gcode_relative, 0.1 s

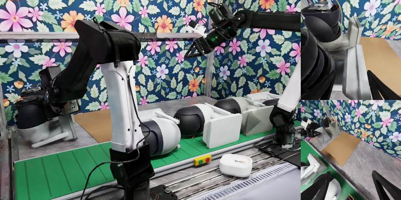R 350 -147 317, 67 47 -57, 58 -82 0, 95. L 473 359 122, 84 -22 -49, -14 -97 19, 70. Camera -436 544 411, 81 -51 -27, -53 -85 1

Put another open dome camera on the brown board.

T1 G91 G1 X0.0 Y0.0 Z0.0 A0.0 B0.0 C0.0 S96.4
T2 G91 G1 X0.5 Y-0.1 Z0.5 A0.0 B0.0 C0.0 S70.4
